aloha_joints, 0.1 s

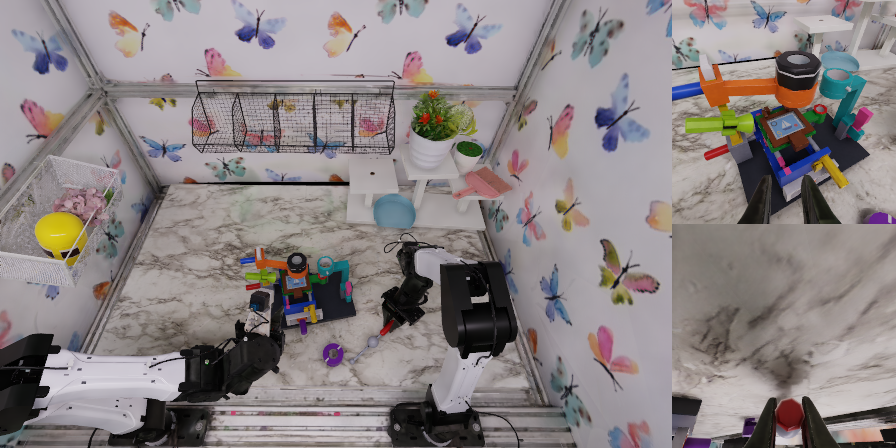R joints 6 105 58 -58 -18 53, 232 -226 28, -26 30 -92, -76 -65 0, 17. L joints -76 71 32 2 -56 -33, 203 57 171, 91 -23 -34, -25 -97 0, 24. Camera -125 -75 881, 63 -1 -77, 0 -100 1
[-1.328, 1.238, 0.550, 0.027, -0.974, -0.579, 0.25, 0.099, 1.825, 1.020, -1.017, -0.318, 0.917, 0.17]

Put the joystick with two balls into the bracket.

[-1.328, 1.238, 0.550, 0.027, -0.974, -0.579, 0.26, 0.105, 1.783, 1.057, -1.119, -0.315, 0.898, 0.00]
